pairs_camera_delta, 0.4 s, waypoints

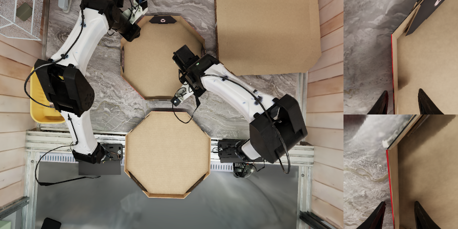R 89 -119 720, 2 2 100, -70 -71 3, 44. L -158 -346 709, 20 -21 96, 71 70 0, 42. Camera 739, 0 -2 -100

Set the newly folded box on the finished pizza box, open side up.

R: position x=+0 y=+2 z=-9 rotation rx=+0.0 ry=+0.0 rz=-1.6 grip=-1 | L: position x=-2 y=-6 z=+10 rotation rx=+0.2 ry=+1.7 rz=+0.1 grip=+2
